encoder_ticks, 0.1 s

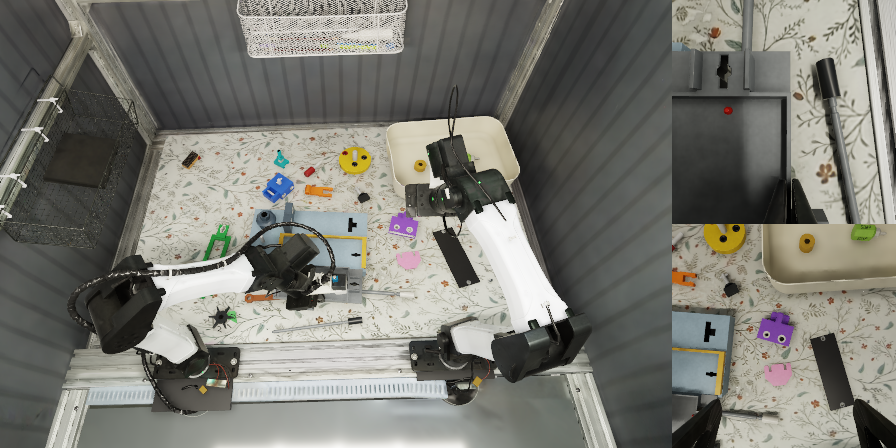R joints 15 70 79 -69 8 13, 277 -253 252, 50 0 -87, 0 -100 0, 93. L joints -57 86 46 -26 17 34, 135 6 55, -4 -49 -87, -100 9 0, 3. Camera -182 -48 959, 50 1 -86, -3 -100 -3
2215,2842,2941,1261,2135,2195,93,1403,3021,2571,1754,2246,2440,3

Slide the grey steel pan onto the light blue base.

2215,2842,2941,1261,2135,2195,93,1416,3029,2576,1756,2256,2449,1
